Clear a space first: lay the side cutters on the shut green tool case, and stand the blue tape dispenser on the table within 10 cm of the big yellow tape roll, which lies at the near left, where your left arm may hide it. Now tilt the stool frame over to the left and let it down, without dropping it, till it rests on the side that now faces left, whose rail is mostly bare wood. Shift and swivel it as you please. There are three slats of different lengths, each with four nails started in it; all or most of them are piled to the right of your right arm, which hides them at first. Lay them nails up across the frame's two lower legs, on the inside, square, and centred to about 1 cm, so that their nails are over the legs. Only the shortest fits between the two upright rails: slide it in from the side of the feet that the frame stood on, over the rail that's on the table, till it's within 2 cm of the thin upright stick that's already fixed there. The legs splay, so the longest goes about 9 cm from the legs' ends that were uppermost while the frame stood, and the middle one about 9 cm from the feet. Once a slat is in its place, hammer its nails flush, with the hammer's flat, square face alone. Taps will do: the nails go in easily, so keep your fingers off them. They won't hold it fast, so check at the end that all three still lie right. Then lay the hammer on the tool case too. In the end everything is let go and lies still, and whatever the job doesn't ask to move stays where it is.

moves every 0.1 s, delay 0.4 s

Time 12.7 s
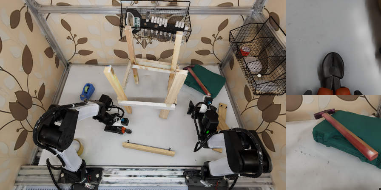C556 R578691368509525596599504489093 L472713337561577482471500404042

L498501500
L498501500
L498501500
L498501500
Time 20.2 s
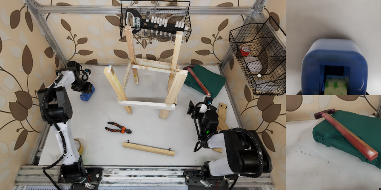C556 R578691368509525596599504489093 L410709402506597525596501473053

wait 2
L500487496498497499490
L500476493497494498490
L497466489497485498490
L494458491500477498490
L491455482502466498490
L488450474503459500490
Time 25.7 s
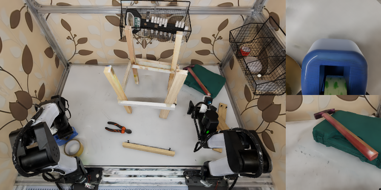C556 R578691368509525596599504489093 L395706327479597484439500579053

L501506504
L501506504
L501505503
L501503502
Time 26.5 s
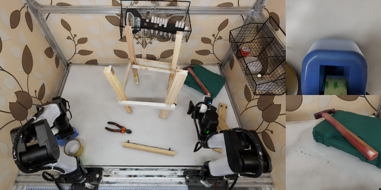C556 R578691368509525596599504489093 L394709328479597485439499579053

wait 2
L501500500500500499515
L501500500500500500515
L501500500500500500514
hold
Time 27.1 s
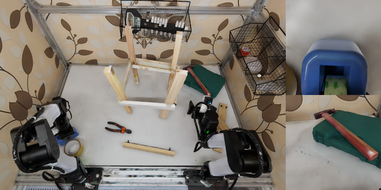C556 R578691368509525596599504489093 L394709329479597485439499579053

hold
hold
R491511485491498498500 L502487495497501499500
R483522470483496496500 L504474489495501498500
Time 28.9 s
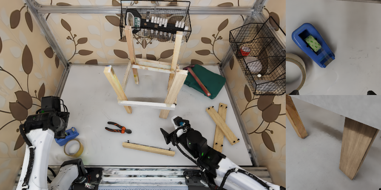C556 R528685332448536577582496557093 L404674328472589535512467594067

R415496498495476500500 L531459509524543521500
R415500500496476500500 L533457508526543523500
R420503507498477500500 L535456508527542524500
R424506512499478500500 L535455506528541526500
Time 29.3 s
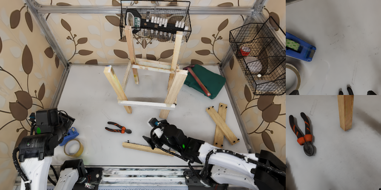C556 R507690328437552557566497575093 L411666327479578559549456575067

R436507518500481500500 L534454504529539526500
R447508524501484500500 L534453502530537526500
R464509521501488499500 L531456501528533524500
R477511520500492498500 L530459501527530521500
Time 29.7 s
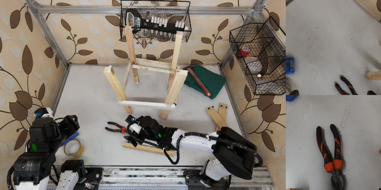C556 R479694331428559537546501589093 L421655325497559580585459534067

R489508510500494498500 L523464501523522516500
R494504503500495499500 L519468501520517512500
R497502499500496500500 L513473502516512508500
R498501500 L506476504514506504500
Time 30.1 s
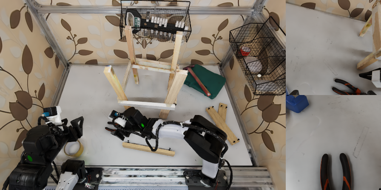C556 R462697338424559527534500594093 L430647324515544589597477495067

R498501500 L501478505512501502500
R498501501 L503478504512502500500
R498501501 L504479503511503500500
R498500501 L501479504511500499500
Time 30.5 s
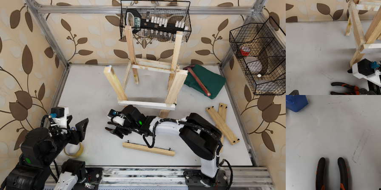C556 R460699340424559525531499595093 L435644323526538589596490476067

R499499501 L500482504510500499500
L502485503507501499500
L501490503505500499500
L501494502
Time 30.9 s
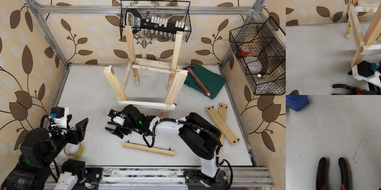C556 R460699340423560524529500596093 L435643323527537589596491474067

L501498501
hold
L498502500
L498502500
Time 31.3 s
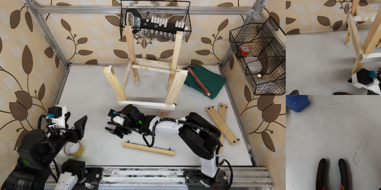C556 R460699340423559523529500596093 L435639324527530592596493474067

hold
L501502499
L501502499
L501502499
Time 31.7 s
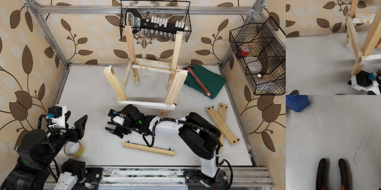C556 R460699340423559523529500596093 L435638325528528592596494473067

L501501499
L501501499
L501501499
hold
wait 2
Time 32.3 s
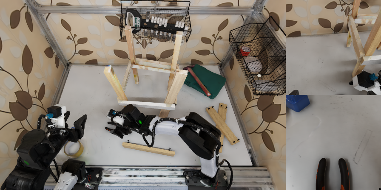C556 R460699340423559523529500596093 L435638325527528592596493474067

hold
hold
hold
hold
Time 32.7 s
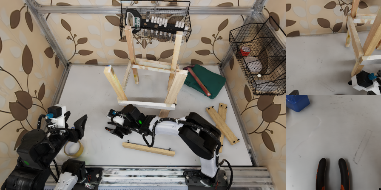C556 R460699340423559523529500596093 L435638324527528592596493474067

hold
R494507502
R489515505501500501500
R486525505
R486530504
R487527503501500501500
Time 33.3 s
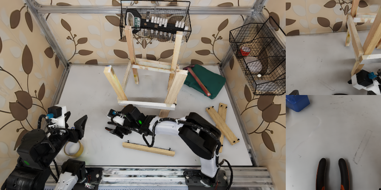C556 R459699340423559523529500596093 L435638324527529592596493474067

R486521504501500501500
R488508504
R491499502502500503500
R494495500502500503500
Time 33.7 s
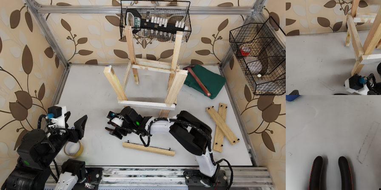C556 R458708341424562522529501596093 L435638324527529592596493474067

R495495500502500503500
R495496499
R496496499
R497497499
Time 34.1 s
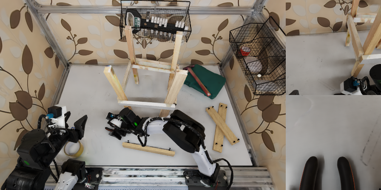C556 R455714343425562522529501596093 L435638324527529592596493474067

R498499498
R499500497
R500501498
R501502498
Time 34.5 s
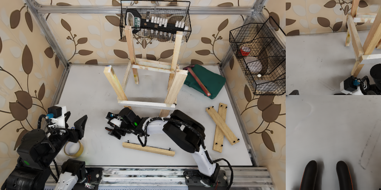C556 R455713343424561523529500596093 L435638324527529592596493474067

R502502499
R502502500
R502502499
R502502499
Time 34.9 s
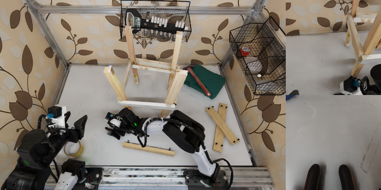C556 R454712343423560523528500596093 L435638324527529592596493474067

R502502499
R501502499
R501502499
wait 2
R500501500500500499460
R500500500500500500460
R500500500500500500460
R501500500500500500460
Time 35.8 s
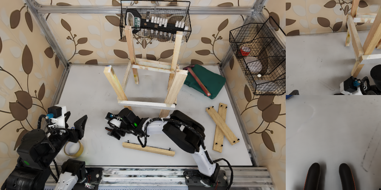C556 R454713342423560523529500596093 L435638324527529592596493474067

R501500501500500500460
R501500501500500500460
R501500501500500500460
hold
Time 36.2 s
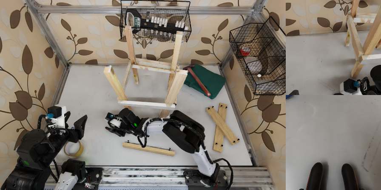C556 R454713342423560523528500596053 L435638324527529592596493474067

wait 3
R505491498501501498490
R509482495501501496490
R518469494504503496490
R524455494507504497490
R538444492511506499490
R547437491513508502490
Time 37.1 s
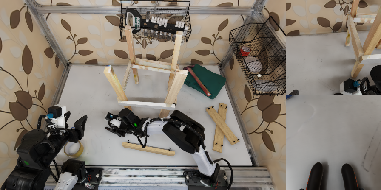C556 R454713342424560523529500596053 L435638324527529592596493474067

R559443489513511503490
R565452491512513503490
R571464493510516504490
R574471495508519504490
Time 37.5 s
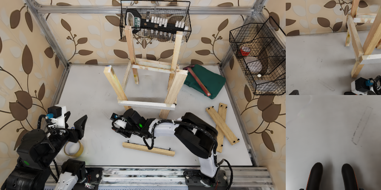C556 R466706339430566529534495594053 L435638324527529592596493474067

R577476499508522506490
R577478501508524508490
R577482503508527510490
R577485504508529511490
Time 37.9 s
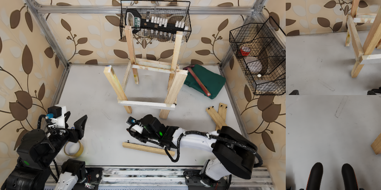C556 R489697332435563542544487589053 L435638324527529592596493474067

R575485511509532514490
R574484516510534516490
R573482528508538515490
R571479536506540514490
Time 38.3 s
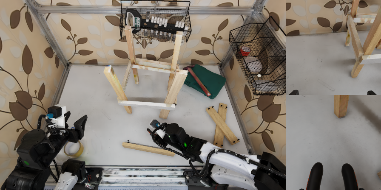C556 R516694329444557560564485575053 L435638324527529592596493474067

R567477547502540510490
R563477552498538506490
R556468561498534505490
R551455570502531505490
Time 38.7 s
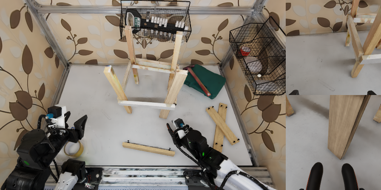C556 R538693332459546579586489551053 L435638324527529592596493474067

R548453575506527505490
R548456576507525504490
R548462575506522503490
R548465574506521502490
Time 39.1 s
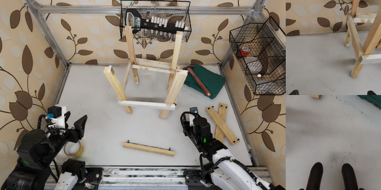C556 R563697347499560580599492507053 L435638324527529592596493474067

R549467574506519502490
R550471572505518502490
R551475571506516502490
R552477569506515501490
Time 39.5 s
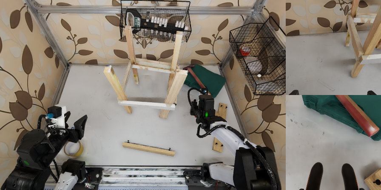C556 R579692369519564575598494481053 L435638324527529592596493474067

R549479564507512501490
R547479560508510501490
R541484548508507500490
R536488541507504500490
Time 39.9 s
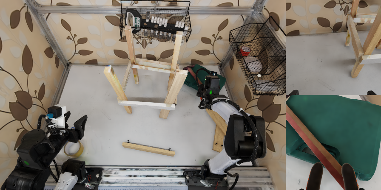C556 R592689389529564571594496465053 L435638324527529592596493474067

R533494536507502500490
R533495537507501499490
R526497531507501499490
R520496525507500498490
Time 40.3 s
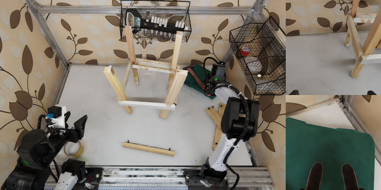C556 R608690408537563568589498454053 L435638324527529592596493474067

R510488519507499498490
R506479518508498498490
R504474517509498498490
R504475516509498497490
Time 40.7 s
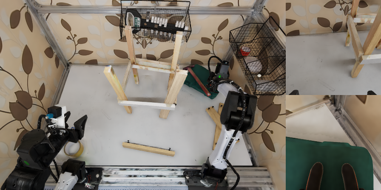C556 R618697415539565565587499450053 L435638324527529592596493474067

R505476515508499497490
R505476515508499497490
R504478513508499498490
R503483509506500498490
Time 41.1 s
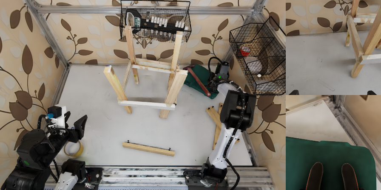C556 R619699416538566565587499451053 L435638324527529592596493474067

R502491504503500499490
R501495501
R501497501
R501498500
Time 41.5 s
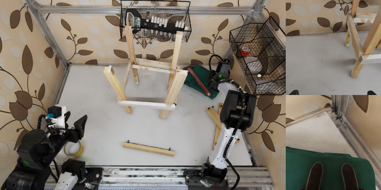C556 R619695419538561569587500451053 L435638324527529592596493474067

hold
hold
hold
R502505502
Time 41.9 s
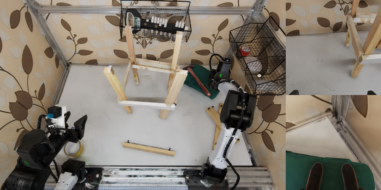C556 R620693420539560570588500452053 L435638324527529592596493474067

R504511504502500500490
R504518504501500500490
R503524502499500500490
R500523499
R498517498
R498512498
R498510497
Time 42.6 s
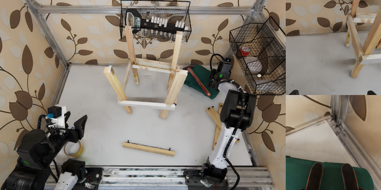C556 R621694421539558571587501451053 L435638324527529592596493474067

R498511497
R498512497
R498512496
R498512496
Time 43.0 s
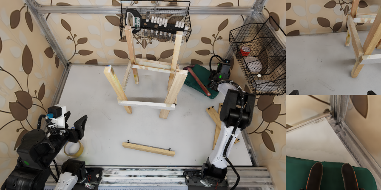C556 R621696422540558571587501451053 L435638324527529592596493474067

R498510496
R498505498
R499501500
hold
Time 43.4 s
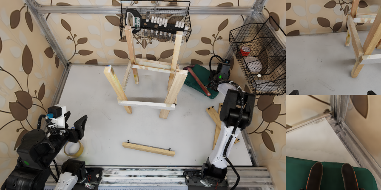C556 R621697421540558571587500451053 L435638324527529592596493474067

R499500500500500501531
R499500500500500501531
R499500500500500501527
R499503498
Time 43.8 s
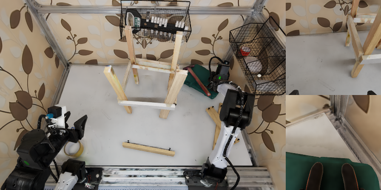C556 R621699421539559570587500451053 L435638324527529592596493474067

R499503497
R499503497
R499503497
R499503497
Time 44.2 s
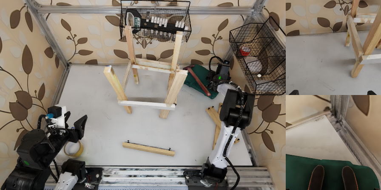C556 R621698421539558571587501451083 L435638324527529592596493474067

R500503497
R500502498
R500501499
hold
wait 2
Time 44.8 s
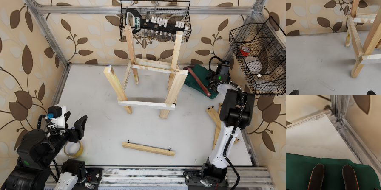C556 R621699421539559571587501452083 L435638324527529592596493474067

hold
R500487498
R499476495500501500500
R490467486
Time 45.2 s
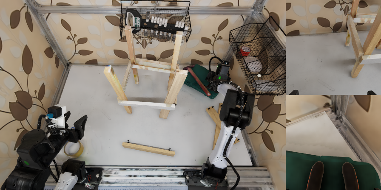C556 R621699421539560570587501451083 L435638324527529592596493474067

R482455479502502499500
R473449476508502501492
R463453477510501503492
R443465479515497510495
R430472482519495517500
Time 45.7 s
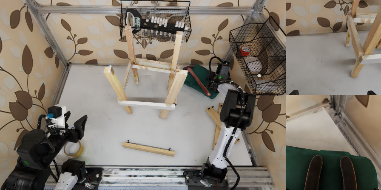C556 R620697418538562568587500451083 L435638324527529592596493474067

R426473478524493526500
R428468477528491534500
R437461472530491539500
R443456470531490541500
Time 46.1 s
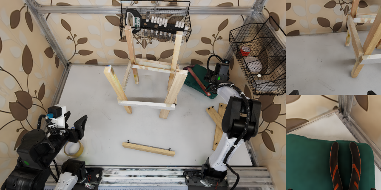C556 R607685409534559574587509452076 L435638324527529592596493474067

R444454467530488543500
R444454464529486544500
R445453459526485544500
R447452456525483544500
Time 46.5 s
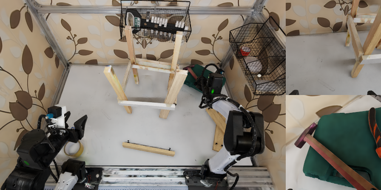C556 R587682397511550586581545463076 L435638324527529592596493474067

R449454452522482542500
R451457450519480541500
R453463455515480536500
R456468459512481531500
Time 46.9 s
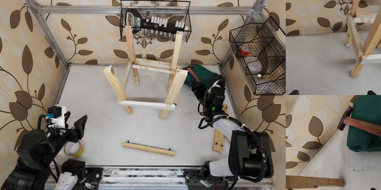C556 R572675383486530594556581483076 L435638324527529592596493474067

R463474470509483523500
R469480477506486517500
R480483487505491510500
R488487491505494506500
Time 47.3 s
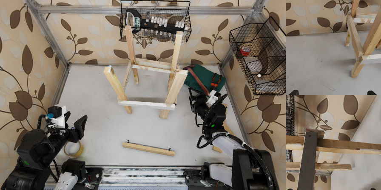C556 R559668369463507593521598501076 L435638324527529592596493474067

R494490494505497503500
R496492495504498501500
R497494496504499500500
R496495496503499500500
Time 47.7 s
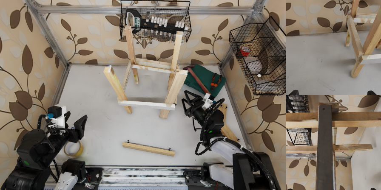C556 R550665363452498588504600504076 L435638324527529592596493474067

R497496497503499499500
R498496498
R500497499
hold
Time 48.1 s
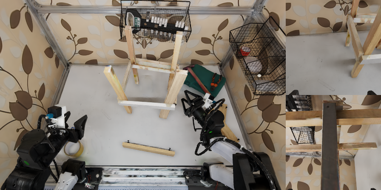C556 R550664362451496587501600506076 L435638324527529592596493474067

hold
hold
hold
hold
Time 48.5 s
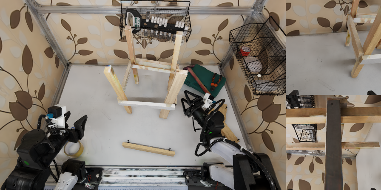C556 R549662362450494587501600508076 L435638324527529592596493474067

hold
hold
hold
hold
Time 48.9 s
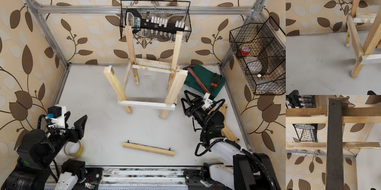C556 R549662362450493587502600509076 L435638324527529592596493474067

hold
R496500509500500501500
R493498517501501501500
R489497525
R489490530503502501500
R489485531504503501500
R490486531504503501500
